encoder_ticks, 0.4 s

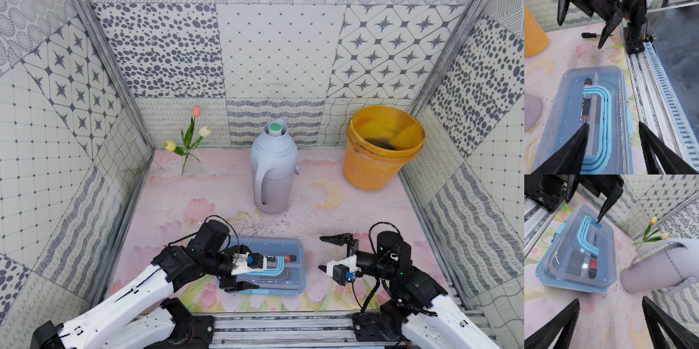R joints 26 26 17 -16 -34 -63, 162 -114 167, 39 85 -36, 73 -4 69, 76. L joints -43 46 34 -36 32 43, 112 83 155, 2 -77 -63, -99 7 -11, 61. Camera -133 69 885, 63 -1 -77, -1 -100 0
2342,2348,2243,1864,1657,1326,76,1560,2574,2430,1635,2413,2537,61

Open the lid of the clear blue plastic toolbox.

2342,2348,2243,1864,1657,1326,75,1562,2580,2393,1684,2408,2537,60
